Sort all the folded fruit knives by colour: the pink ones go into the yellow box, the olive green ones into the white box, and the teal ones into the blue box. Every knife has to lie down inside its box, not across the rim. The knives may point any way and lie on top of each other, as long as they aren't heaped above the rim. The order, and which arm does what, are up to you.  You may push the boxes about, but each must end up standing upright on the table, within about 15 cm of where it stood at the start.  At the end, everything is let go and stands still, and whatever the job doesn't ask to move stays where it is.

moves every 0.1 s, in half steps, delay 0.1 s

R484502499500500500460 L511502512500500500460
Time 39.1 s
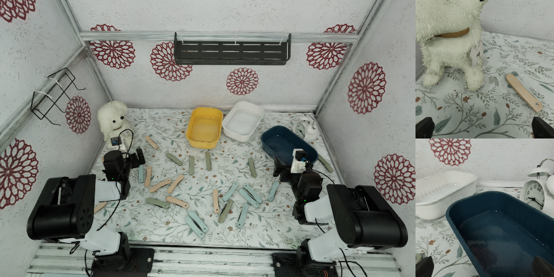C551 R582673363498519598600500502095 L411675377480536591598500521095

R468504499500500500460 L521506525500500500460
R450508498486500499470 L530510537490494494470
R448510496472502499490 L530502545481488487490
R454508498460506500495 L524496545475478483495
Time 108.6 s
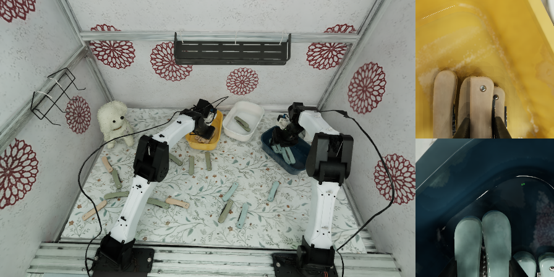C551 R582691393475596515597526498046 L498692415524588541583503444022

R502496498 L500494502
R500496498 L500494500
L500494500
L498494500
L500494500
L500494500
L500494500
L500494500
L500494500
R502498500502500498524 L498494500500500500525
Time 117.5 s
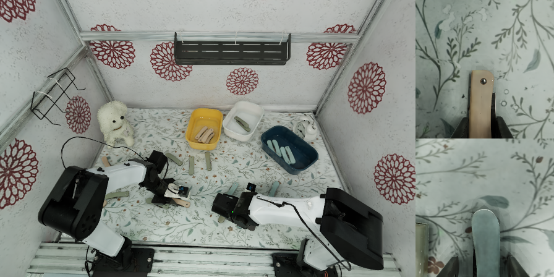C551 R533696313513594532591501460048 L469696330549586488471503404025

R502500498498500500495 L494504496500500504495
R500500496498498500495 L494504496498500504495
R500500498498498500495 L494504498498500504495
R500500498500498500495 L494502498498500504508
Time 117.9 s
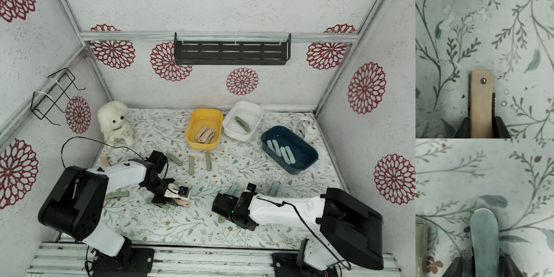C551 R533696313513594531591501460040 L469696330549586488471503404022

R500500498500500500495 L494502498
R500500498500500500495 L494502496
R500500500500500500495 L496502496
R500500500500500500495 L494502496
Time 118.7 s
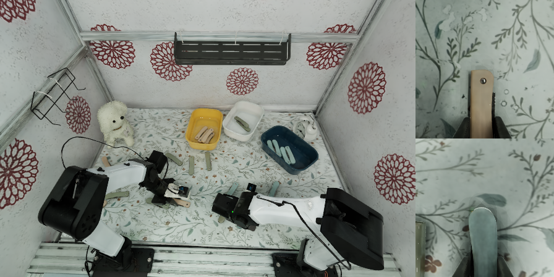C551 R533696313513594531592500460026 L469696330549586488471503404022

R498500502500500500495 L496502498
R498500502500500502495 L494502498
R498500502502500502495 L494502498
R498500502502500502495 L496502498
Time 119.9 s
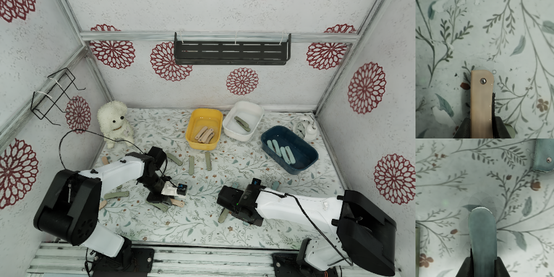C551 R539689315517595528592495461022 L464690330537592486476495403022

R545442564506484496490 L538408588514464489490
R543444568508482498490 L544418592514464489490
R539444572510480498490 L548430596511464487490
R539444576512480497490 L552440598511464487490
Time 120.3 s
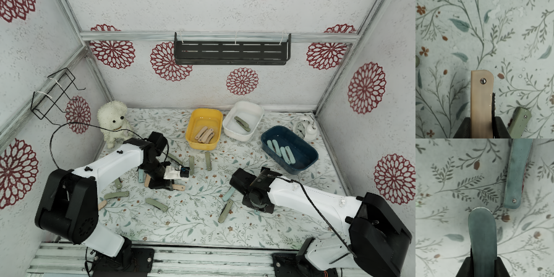C551 R549684322521595525593489464022 L464680341533594495492497400022

R540444580512480497490 L557442600513466485490
R542446582514480497490 L561442603517466485490
R544446584514480497490 L561444607519466485490
R544448584514480497490 L563446607519466483490
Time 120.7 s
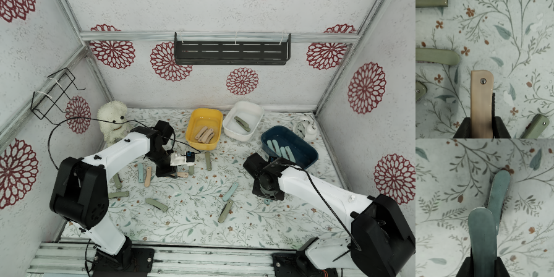C551 R559680330523594524594485469022 L467678353528596501508498400021

R544448588514480495490 L563446609519466481490
R542452590514480495490 L565446611521466481490
R544458590512480495490 L565446611521466481490
R546460590514480495490 L567448611521466479490
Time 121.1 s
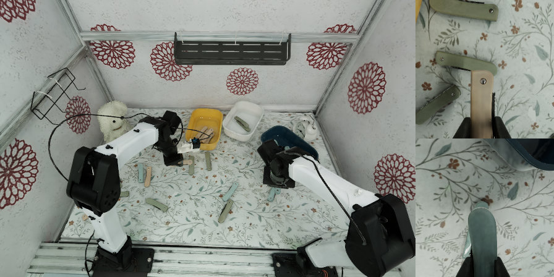C551 R569676338525594523595481475022 L471676365524597508524502403021

R546458594516480495490 L565448609521466479490
R546458598516480495490 L565450609523466479490
R547460600516482495490 L567450609523468479490
R549462602518482495490 L569452609525468477490
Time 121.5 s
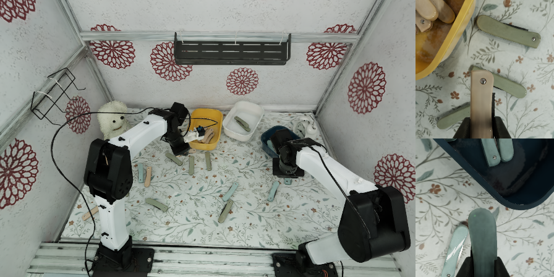C551 R579674347527594522596477482022 L475675378519597515540507409021

R551464600518482493490 L569454611525468475490
R553468600518482493490 L567456609525468475490
R555470602518484493490 L567456611525468475490
R557476604518484493490 L567460609525468475490
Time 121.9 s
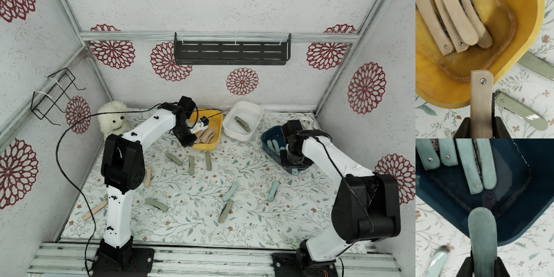C551 R588674356528593522596474488022 L479676391515596523554512416021

R557480604520484493490 L567464607525468473490
R555494600520484491490 L567472603525468473490
R550502598520484491490 L565480599525470473490
R540514588520484491490 L560488587525472473490
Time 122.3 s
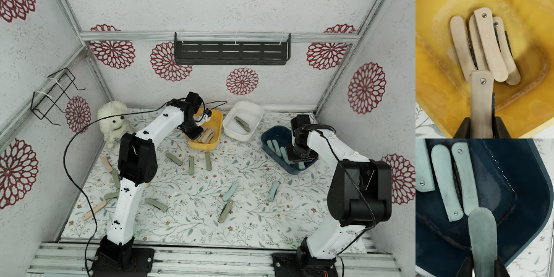C551 R598677365529593521596471494022 L484679404512595530566515427021

R532514583522486491490 L555490576525476473490
R525508575524490493490 L553486566527478473490
R517498561522494495490 L553466562529486471490
R514502549520496495490 L555460560529490471490
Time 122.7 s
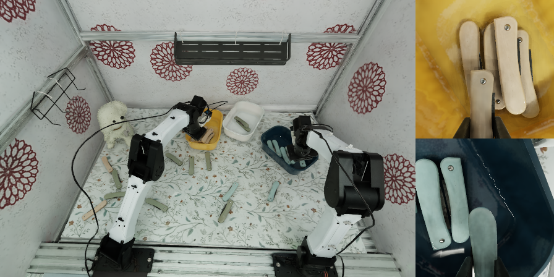C551 R602683371531592523595469500022 L485687409507594533575517436021

R510502544518496495490 L552464552527494471490
R508504542518498495490 L550474546525494473490
R508502542518498495490 L548480542523496473490
R510500542518500495490 L550474542523498473490
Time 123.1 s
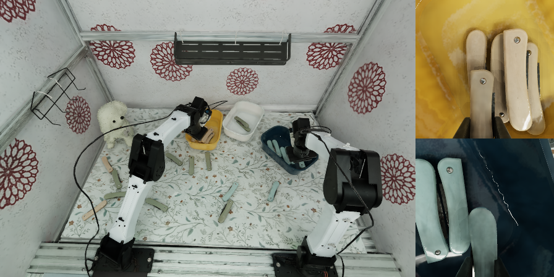C551 R602687371531592524595468502022 L485689411506593536578518440021

R510496542520500495490 L550466546525498473490
R510496542520500495490 L550470540523498475490
R510496540518500495490 L548472538521498475490
R510490542518500495490 L543472532519500477490
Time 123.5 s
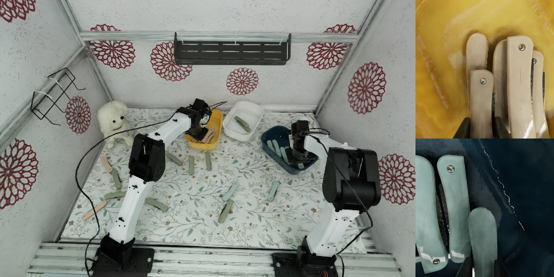C551 R602690372531592525595468503022 L486691412507591540580519443021

R510486540518500495490 L541470528517502477490
R510482538518502497490 L539470526515502477490
R510480536518502497490 L537468522513502479490
R510480536518502497490 L537468520511504479490
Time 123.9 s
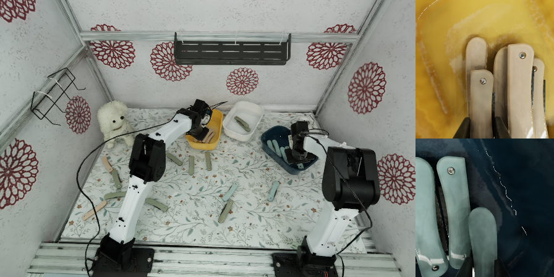C551 R603691372531592525594467504022 L487691414507590542581520445021

R510480536518502497490 L537468520511504479490
R507482532516502497490 L535468520511504479490
R505484526512502497490 L533468521511504481490
R505488518508500498490 L527470519511502485490
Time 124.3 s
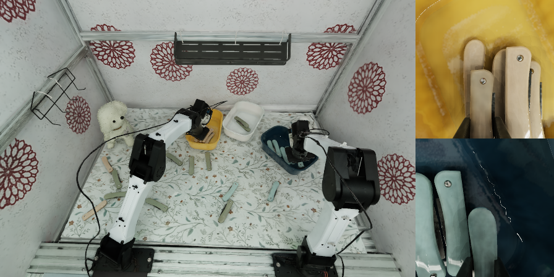C551 R603690375531590529594467502022 L488691414510590543581517445021

R505490512 L521472517510502490490
R502492508 L513476513510502494490
R502492506 L506478510508500496490
R502494504 L502482508
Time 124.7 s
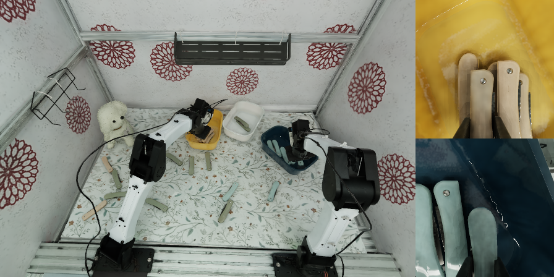C551 R603690376532589531594466501022 L491690415515588545582515444021

L498484502
L496486500
L496486498
R500502496 L498486500
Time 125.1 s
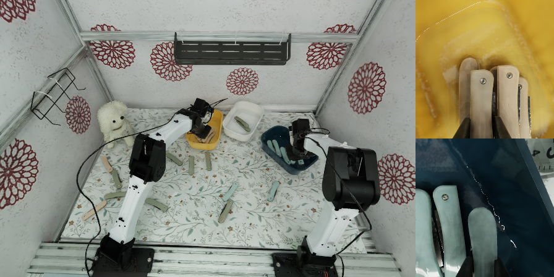C551 R604689377532589532594466500022 L492689416516587546582515445021

L498488500
L498496500
hold
L498504498
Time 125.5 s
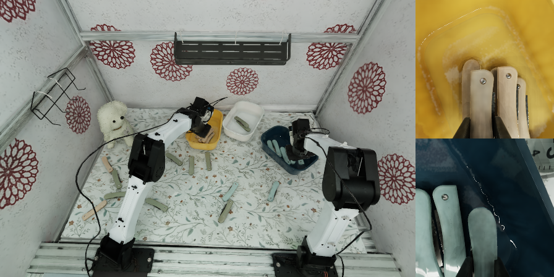C551 R604689377532589532594466501022 L492687416516587547582515445021

hold
hold
hold
hold
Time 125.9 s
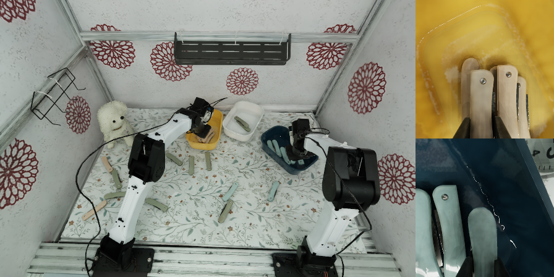C551 R604689377532589532594466501022 L492688416516587547582515445021

R498502498498500500525 L500500502500500500525
R498502498498500500525 L500498502500500500525
R498488496500500500517 L498482498498500500517
R496474496 L496466494
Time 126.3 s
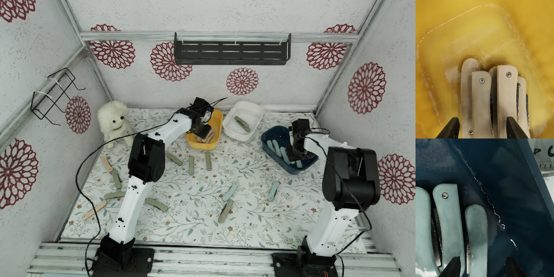C551 R604689377532589532594466501045 L492688416516587547582515445045

R492454492502504502500 L487440485496494500500
R488430493504508506500 L481420477496488498500
R484412493508512508500 L466414465494482496500
R481406489510514510500 L452420458492476496500
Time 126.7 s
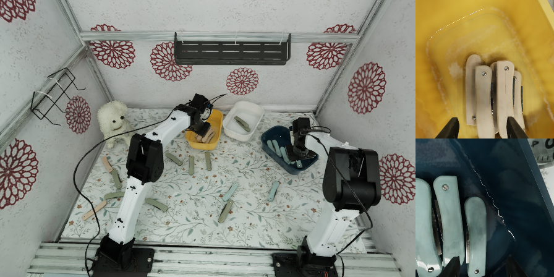C551 R604686375532590529594467500046 L490681414515588546583513446046

R475414477509516512500 L436446449490474498500
R469424469507516514500 L427478439484474501500
R458436462507516516500 L413510440482472503500
R450442458507516518500 L409520446484470503500
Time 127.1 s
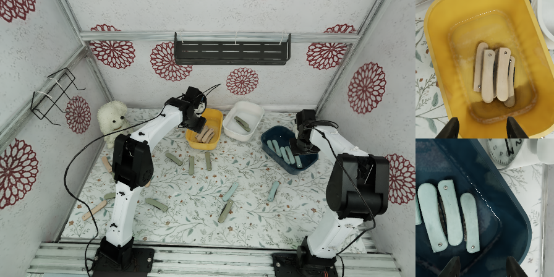C551 R602674373532590530595469492046 L484668405514588545589509455046

R444456452507518518500 L410524450488470501500
R442470447507518518500 L416518458492470500500
R441490443507518518500 L420516462496472498500
R441506439505518518500 L422518463498472498500
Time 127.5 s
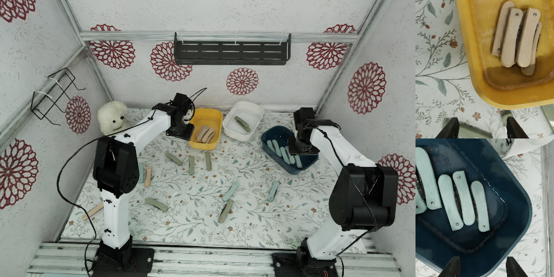C551 R595668367529591530595475484046 L471671395508592539594506466046

R443516442505520518500 L420524462496472500500
R446518448507520518500 L420526464496470500500
R448522450507520518500 L422528465496470500500
R450522454509520518500 L420532462496472500500
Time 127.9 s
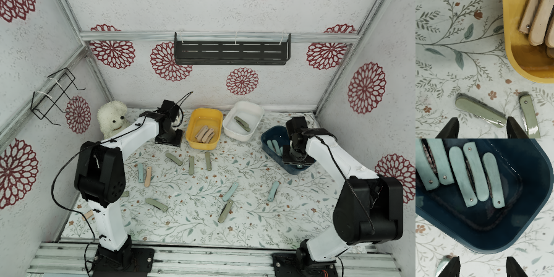C551 R588671357526592528595480477046 L459674386504592538598504479046

R448522458511520518500 L420532462496472500500
R448522460511520518500 L420532460496472500500
R448524462513520519500 L422532461496472502500
R450526464511522520500 L422534459496472502500
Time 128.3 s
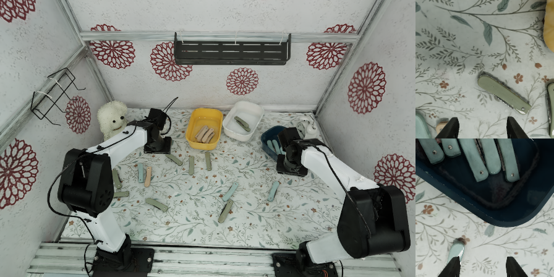C551 R581676349524594526594484470046 L448678378501593536600502492046

R450526464511522520500 L422534459496472502500
R450526464511522518500 L420534458496472502500
R452524464511520518500 L426532459496474502500
R459520468511520516500 L434528465496476502500
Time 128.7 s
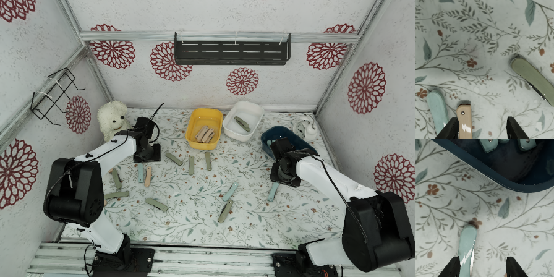C551 R575681342521594526592490462046 L436682370497594534600501506046

R465514476509518516500 L445524470496480504500
R473506487509514512500 L461518482496486504500
R477504489507510512500 L465516484496490504500
R477504487506508510500 L467516483494492504500
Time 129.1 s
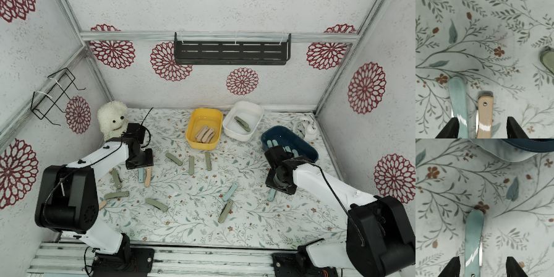C551 R571684338519594526590494456046 L430684366494594534599501514046

R477504483504506508500 L465518480494492504500
R477504485504506508500 L469518481494494504500
R481504487504506508500 L473518481494494504500
R485504487504506506500 L473516483494496504500
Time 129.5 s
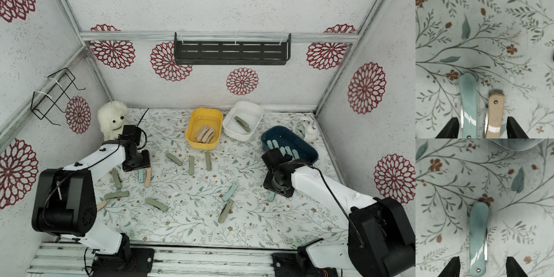C551 R569685336518595527588496453046 L426684364493594533598501518046

R483502487504504506500 L473516483494496504500
R483502487504504506500 L473516483494496502500
R488500491504504506500 L479516487494498502500
R492500494504504506500 L485514489494500502500
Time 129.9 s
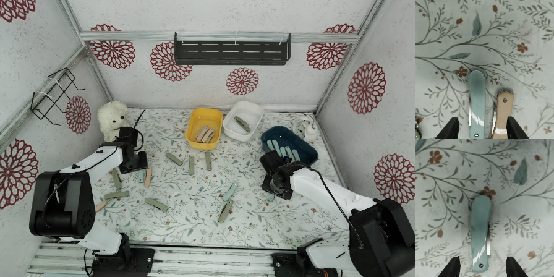C551 R567686335518595527588497452046 L423685363492594533598501521046

R494498496 L492514492494502502500
R494498496 L492514492492502502500
R494498496 L492514492492502502500
R494498496 L494514492492502502500
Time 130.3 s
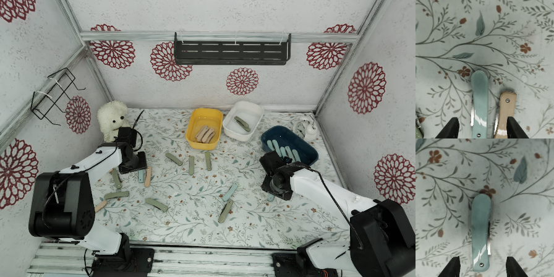C551 R567686334517594528587498451046 L423685362492594534598501522046

R494498496 L494514492492502502500
R494500498 L496514492494502502500
R496502498 L498514492494500502500
L498512492
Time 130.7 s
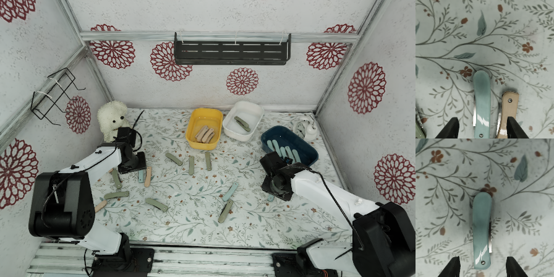C551 R566686334516594529587500451046 L422685362491594533598502521046

L498510494
L498506494
L498504496
hold
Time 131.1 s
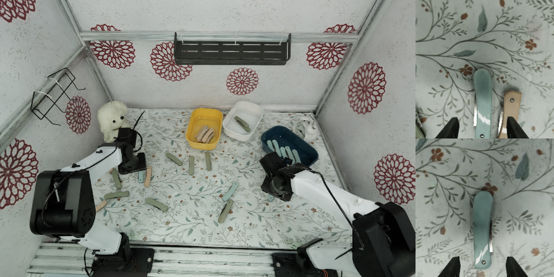C551 R566686334516594529587500451046 L422686362491595531598502521046

hold
hold
hold
R502516508 L498514502500498500493
R505528514 L498528504500498500493
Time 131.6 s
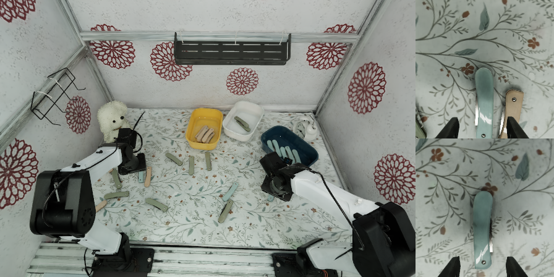C551 R566686334516594529587501451046 L422687361490595531598503521044

R509538518 L496536508
R509538520 L497530512
R507532518 L495520518506498500500
R507526516 L495512522508498500500
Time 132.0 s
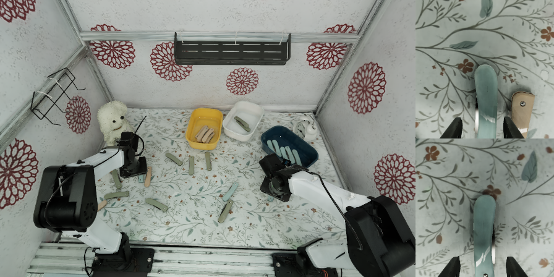C551 R566690335516594529587501450046 L422692360490596528598504521039

R507524514 L495512520508498500500
R506526510 L497514518506498500500
R506526510 L497514518
R506526508 L497514518
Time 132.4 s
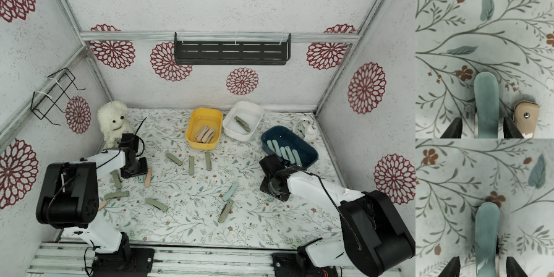C551 R567693337515594530587502451046 L421695362490595529598504522039

R508522508 L497510516
R508516504 L497504514
R506512504 L496504510
R506510502 L498504506
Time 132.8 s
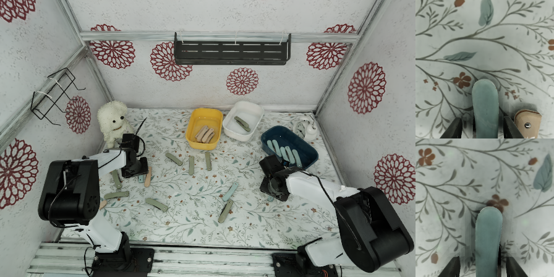C551 R567695338515594530587502451046 L421696363490595530597503522039

R506510500 L498504506
R506510498494500496500 L498502504
R506508498
R502504500
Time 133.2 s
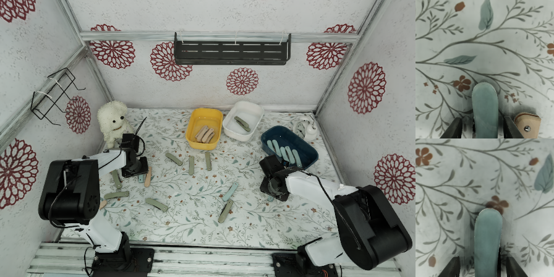C551 R567696338515594529587501451046 L421696364490595531597503522039

hold
hold
hold
hold
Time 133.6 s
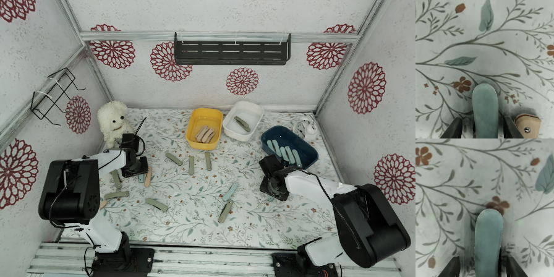C551 R567696338516594529587500451046 L421696364490595531597503522039

hold
hold
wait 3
R502500498500500500460 L500502498500500500461
R502500498500500500460 L500502498500500500461
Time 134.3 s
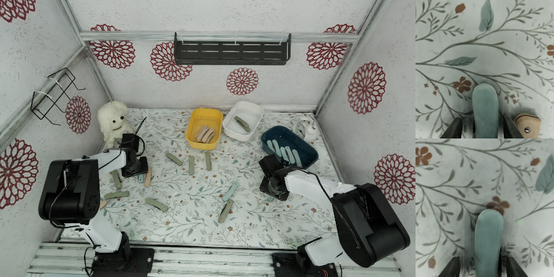C551 R567696338516595529587500451036 L421696364490594532597503522030

R504500496500500500475 L500502494498500500479
R504500494500500498479 L500502494498500500478
R504484492500500498479 L502486492498500500478
R502468490498500498479 L504470490
R502442492500496500490 L513446483
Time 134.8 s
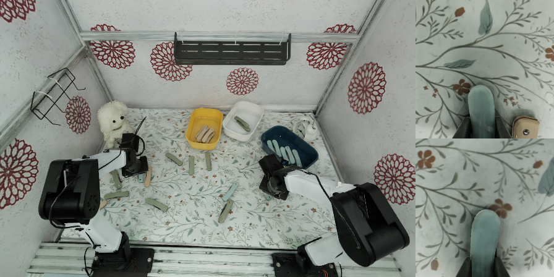C551 R567696339515594529587501451022 L421696365490594532597503523022

R498418500502492502490 L525420479498496500490
R497398514508486504490 L545406480502494500490
R497396516506484504490 L561400487510492500490
R503404518502482504490 L573416485512490499490
